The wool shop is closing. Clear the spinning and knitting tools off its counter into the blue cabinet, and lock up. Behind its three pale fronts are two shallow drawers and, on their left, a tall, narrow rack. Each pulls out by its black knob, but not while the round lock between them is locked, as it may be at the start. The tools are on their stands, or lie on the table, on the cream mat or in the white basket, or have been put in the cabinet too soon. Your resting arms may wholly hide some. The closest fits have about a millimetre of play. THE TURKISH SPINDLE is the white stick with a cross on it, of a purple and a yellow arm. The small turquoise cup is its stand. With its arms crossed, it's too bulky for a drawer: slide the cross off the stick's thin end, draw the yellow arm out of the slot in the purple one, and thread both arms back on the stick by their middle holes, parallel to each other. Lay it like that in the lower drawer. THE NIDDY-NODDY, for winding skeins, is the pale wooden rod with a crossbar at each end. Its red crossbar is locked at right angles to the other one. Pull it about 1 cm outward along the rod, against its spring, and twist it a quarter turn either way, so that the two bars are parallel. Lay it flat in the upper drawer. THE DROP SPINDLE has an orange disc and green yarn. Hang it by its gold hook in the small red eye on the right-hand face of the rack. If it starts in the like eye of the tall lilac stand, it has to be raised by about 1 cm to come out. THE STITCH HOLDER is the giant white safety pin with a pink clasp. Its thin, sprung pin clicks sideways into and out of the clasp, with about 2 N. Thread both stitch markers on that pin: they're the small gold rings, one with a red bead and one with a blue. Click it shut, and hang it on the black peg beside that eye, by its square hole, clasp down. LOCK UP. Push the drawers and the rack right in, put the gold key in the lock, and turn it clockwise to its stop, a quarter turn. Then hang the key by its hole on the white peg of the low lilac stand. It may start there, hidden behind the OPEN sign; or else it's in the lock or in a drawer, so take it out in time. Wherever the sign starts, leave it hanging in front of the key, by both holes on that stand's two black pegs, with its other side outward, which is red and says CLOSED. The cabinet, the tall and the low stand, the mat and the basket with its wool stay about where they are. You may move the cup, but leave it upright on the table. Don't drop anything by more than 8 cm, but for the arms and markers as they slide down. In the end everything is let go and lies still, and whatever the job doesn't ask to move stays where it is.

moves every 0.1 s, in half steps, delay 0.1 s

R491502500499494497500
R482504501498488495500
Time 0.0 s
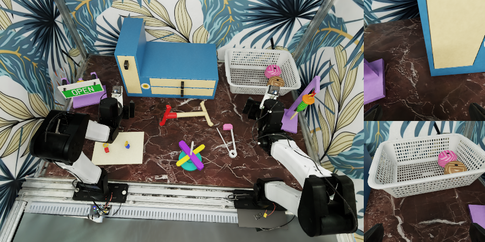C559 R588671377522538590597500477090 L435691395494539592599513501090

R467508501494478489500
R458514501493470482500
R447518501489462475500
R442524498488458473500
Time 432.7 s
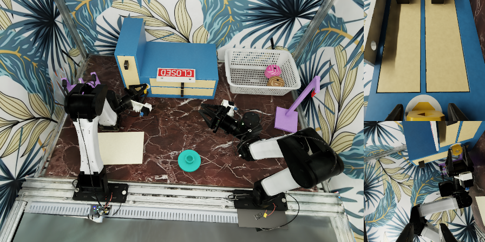C559 R526661361416496554484597482026 L469685409573497568504600500032

L500498500502500501469
L500498500501500503469
L500498500502500501469
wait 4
L501502498499500502490
L501506498497500503490
L502506495496502505490
L505506493494504508490
L507506490495504511490
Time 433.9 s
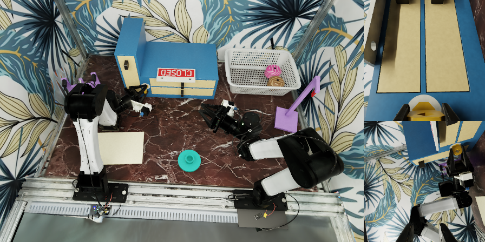C559 R526661361416496554484597482026 L469685409573498568503600501032

L507504488495506511490
L507504484494506508490
L507504479495506507490
L508504473496504505490
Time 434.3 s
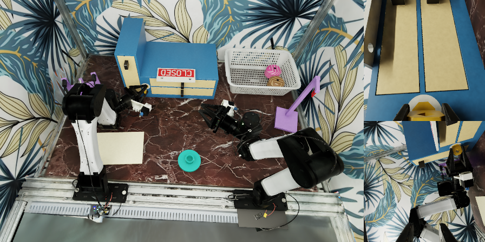C559 R526661361416496554484597482026 L470685409574501568498600500032

L508504466495504502490
L508502462496506500490
L508502462496506500490
L509500460496506500490
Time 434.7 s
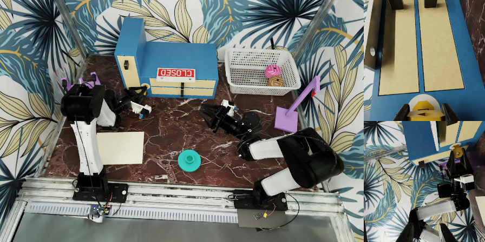C559 R526661361416496554484597482026 L469685406573502568497600501032

L508500458496506500490
L507500464495506498490
L507500468495506498490
L507500470495506498490
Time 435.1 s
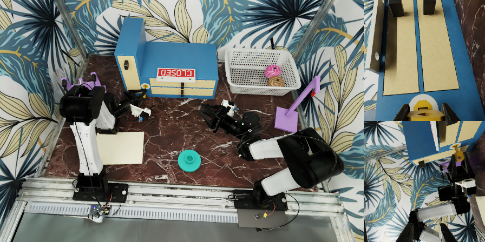C559 R526661361416496554484597482026 L469686402574503568496600500032

L506500467495506498490
L504494471496504498490
L503486473
L502478475503504497490
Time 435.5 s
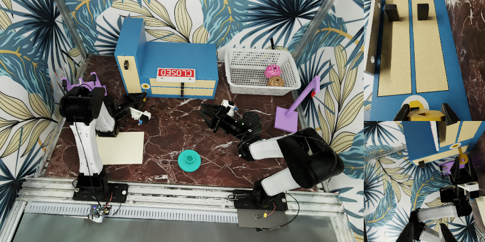C559 R526661361416496554484597482026 L469688399574506567496600496032

L503478479503504497490
L503478484505504498490
L503474488505504498490
L502472490508504497490
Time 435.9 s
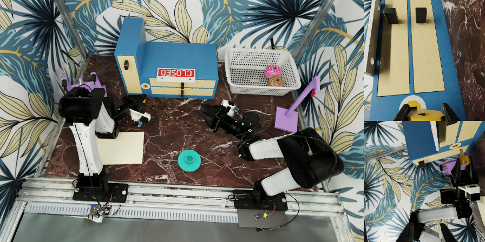C559 R526661361416496554484597482026 L469689398574506567496600495032

L502474490508504497490
L502478490505504498490
L504480491505504498490
L504482495
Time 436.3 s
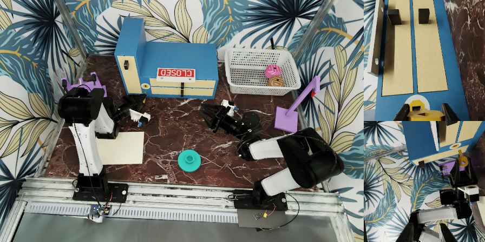C559 R526661361416496554484597482026 L469686397574504567496600498032

L502492496
hold
hold
hold
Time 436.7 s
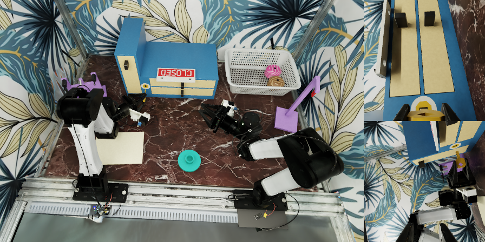C559 R526661361416496554484597482026 L470685396575503566497600499032

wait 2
L489496491497496497490
L476490481494494493490
L456478465489486486490
L444464458488482482490
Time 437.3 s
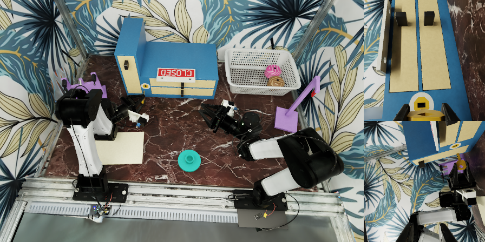C559 R526661361416496554484597482026 L466685394573504569500600495032

L456468465490484483490
L456466472488482477490
L453468473482478472490
L448468475477470468490
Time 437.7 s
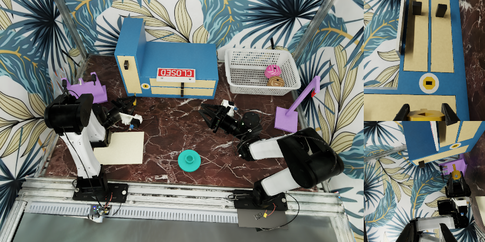C559 R526661361416496554484597482026 L458679388566502575511599488032

L450466485476466465490
L452478499472464464490
L451490507469462462490
L449502512464460462490
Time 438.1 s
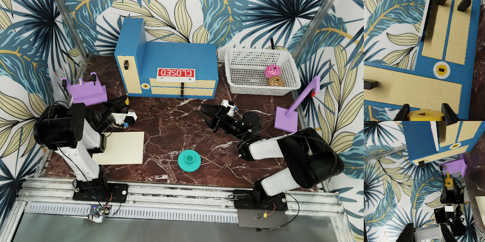C559 R526661361416496554484597482026 L451671385555497584528595484032

L450510515462460462490
L447514516462460462490
L446522518460458461490
L444526517460458461490
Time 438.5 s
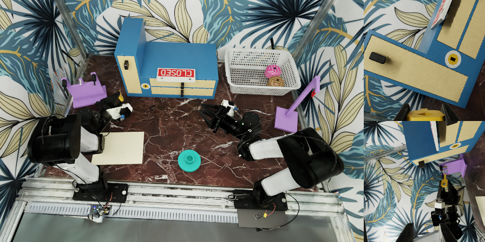C559 R526661361416496554484597482026 L444668387540500592547586480032

L444526517460458461490
L444526519462460462490
L443524521462460462490
L442518523464460462490
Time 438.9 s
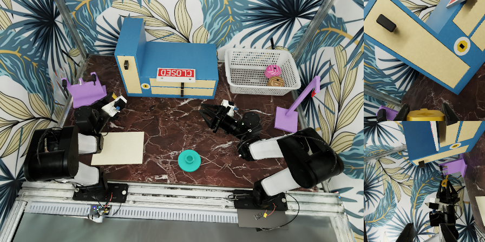C559 R526661361416496554484597482026 L436670388524509597566572477032

L438516521466458463490
L437516518466458463490
L436518516466458463490
L438516512466458463490
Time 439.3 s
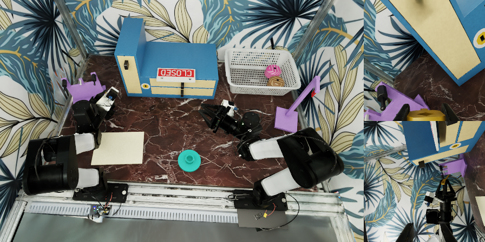C559 R526661361416496554484597482026 L427670391510519598581555481032

L439512510468460464490
L440510507468460464490
L441508505468460464490
L443506501467460466490
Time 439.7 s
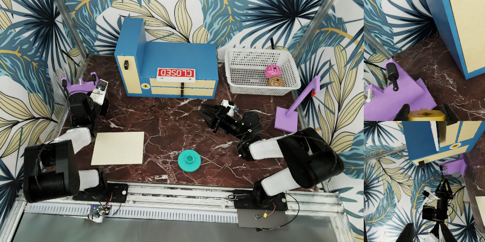C559 R526661361416496554484597482026 L418671392497532595592538490032

L444506497467460466490
L443506495469460467490
L443508495469462467490
L442512498467462466490
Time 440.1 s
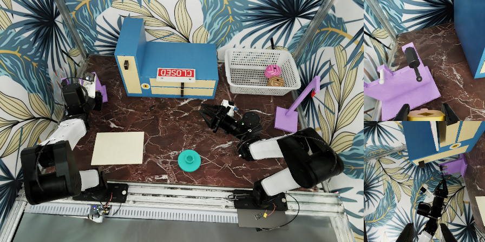C559 R526661361416496554484597482026 L410670392487545588598521504032

L442518503467462466490
L442532512465462465490
L445540515467464466490
L460534511474474475490
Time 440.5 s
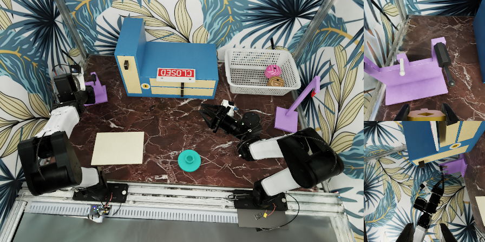C559 R526661361416496554484597482026 L401673394482559579598504520032

L468530512479480482490
L473524517485486489490
L472520525486488492490
L476516520489490495490
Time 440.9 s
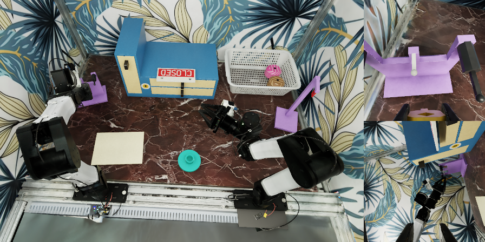C559 R526661361416496554484597482026 L397677396481567572596497528032

L481510518492492499490
L483508519496494500490
L484508521495496502490
L483506523497496503490
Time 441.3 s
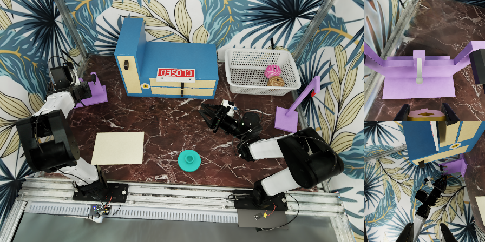C559 R526661361416496554484597482026 L396679398482569570595495530032

L485502520
L485500520
L484500521498498505490
L484498521498498505490
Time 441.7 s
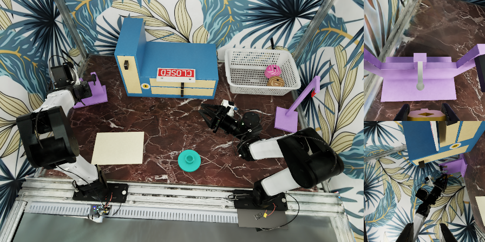C559 R526661361416496554484597482026 L395680399482569570595494531032

L486498516498498505490
L488498512498498505490
L489500510498498505490
L489500510498498505490
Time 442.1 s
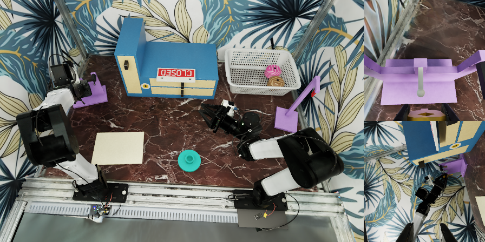C559 R526661361416496554484597482026 L395680400482569570595494531032

L489500510498498505490
L492500508
L497500503
hold
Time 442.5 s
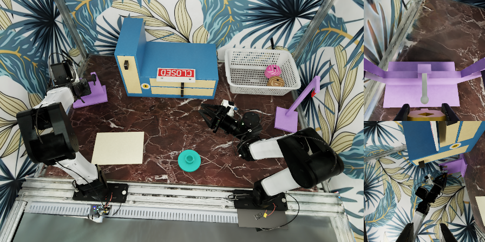C559 R526661361416496554484597482026 L393680401479569569595496532032

hold
hold
hold
hold
